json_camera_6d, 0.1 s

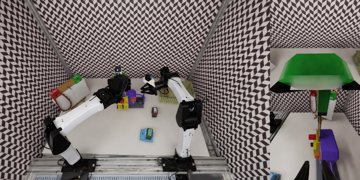R 52 3 819, -91 28 31, -2 -77 63, 24. L -92 -64 755, -3 -50 87, 100 -1 2, 80. Camera 878, 0 -63 -78
{"right": {"position": [0.052, 0.003, 0.819], "rotation": [-0.419, -0.570, -0.707, -0.016, -0.774, 0.633], "gripper": 0.024}, "left": {"position": [-0.092, -0.064, 0.755], "rotation": [0.002, -0.865, -0.501, 1.000, -0.013, 0.025], "gripper": 0.080}}

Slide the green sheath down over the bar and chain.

{"right": {"position": [0.052, 0.003, 0.820], "rotation": [-0.419, -0.571, -0.706, -0.016, -0.773, 0.634], "gripper": 0.024}, "left": {"position": [-0.091, -0.057, 0.759], "rotation": [0.001, -0.857, -0.515, 1.000, -0.014, 0.024], "gripper": 0.069}}
